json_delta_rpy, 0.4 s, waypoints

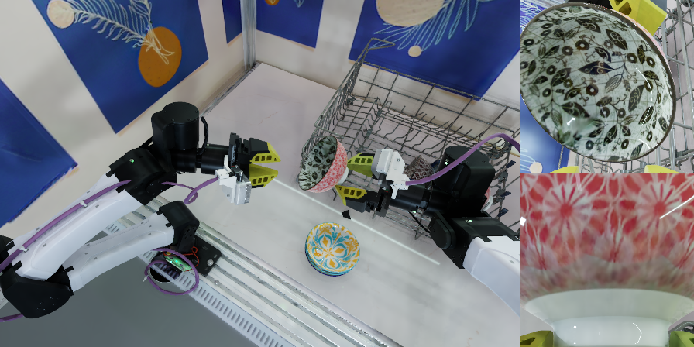R 230 21 251, -9 98 -17, 95 14 27, 45. L 166 143 274, 52 -84 -17, -43 -9 -90, 24. Camera -119 -10 707, 48 31 -82, 54 -84 -1

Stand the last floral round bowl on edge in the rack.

{"right": {"position": {"x": 26.0, "y": -24.6, "z": 10.6}, "rotation": {"roll": -4.9, "pitch": -3.3, "yaw": -5.5}, "grip": 0.00}, "left": {"position": {"x": -24.7, "y": 15.5, "z": -14.6}, "rotation": {"roll": 1.2, "pitch": 5.0, "yaw": -3.8}, "grip": 0.26}}
